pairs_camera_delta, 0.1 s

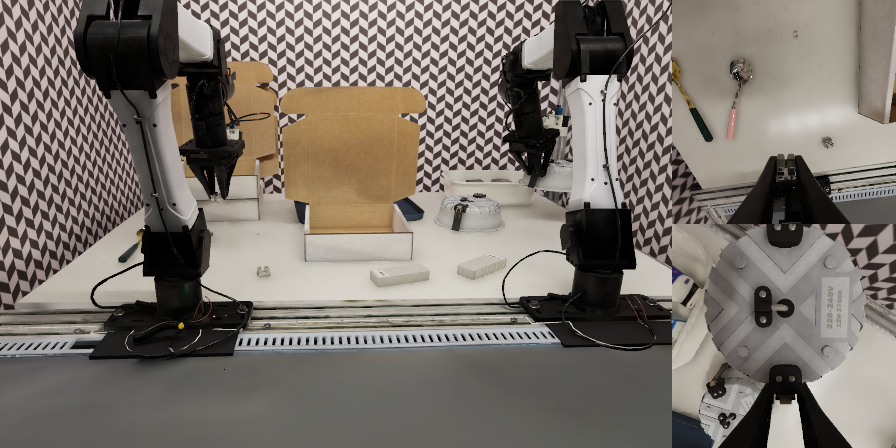R 443 -119 1069, 31 84 44, 52 23 -82, 24. L -214 -59 875, 2 90 44, 99 5 -15, 17. Camera 340, 0 -95 -30

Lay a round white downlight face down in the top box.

R: position x=+0 y=-7 z=+0 rotation rx=+1.1 ry=+0.0 rz=-0.2 grip=-24 | L: position x=+0 y=+0 z=+0 grip=-17
